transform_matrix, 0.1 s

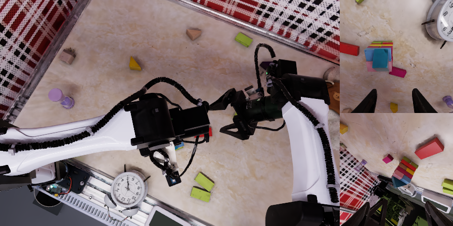R 336 -82 161, -32 61 -72, -40 -78 -49, 78. L 214 41 166, 0 1 -100, -71 71 1, 50. Camera 162 -9 766, 21 9 -97, 42 -91 1
right matrix: 0.860 -0.396 -0.322 0.336 -0.128 -0.778 0.615 -0.082 -0.494 -0.487 -0.720 0.161; gripper: 0.078
left matrix: -0.706 -0.708 0.000 0.214 -0.708 0.706 0.010 0.041 -0.007 0.007 -1.000 0.166; gripper: 0.050

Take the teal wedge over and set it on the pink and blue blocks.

right gripper: 0.079
left matrix: -0.706 -0.708 0.002 0.213 -0.708 0.706 0.009 0.041 -0.008 0.005 -1.000 0.168; gripper: 0.052
